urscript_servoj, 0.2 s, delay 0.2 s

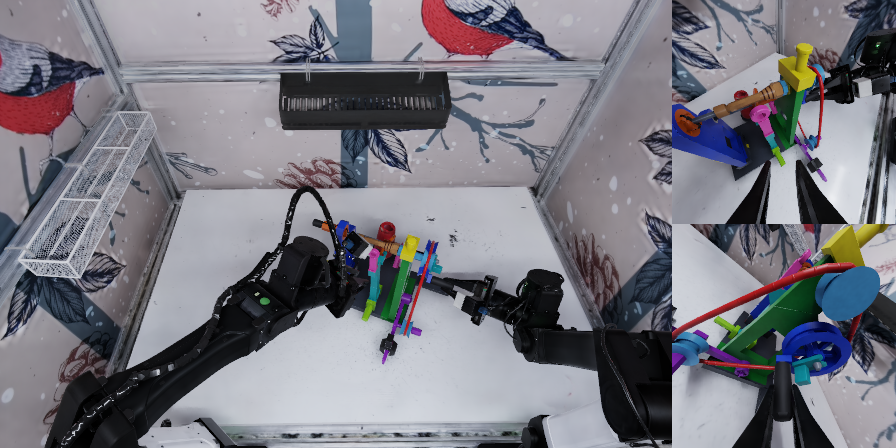R joints -3 85 21 45 -57 -63, 320 -178 141, 55 82 -18, 64 -28 71, 18. L joints -39 72 54 -13 12 6, 281 26 231, 52 -68 -52, -79 -61 0, 25. Camera -126 71 876, 65 0 -76, -1 -100 0
servoj([-0.0530, 1.4765, 0.3653, 0.7848, -0.9940, -1.1007]) # right
rq_move(206) # right
servoj([-0.6842, 1.2545, 0.9399, -0.2346, 0.2073, 0.1084]) # left
rq_move(186) # left

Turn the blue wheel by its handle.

servoj([-0.0426, 1.2683, 0.4126, 0.5566, -0.9893, -1.0895]) # right
rq_move(209) # right
rq_move(188) # left
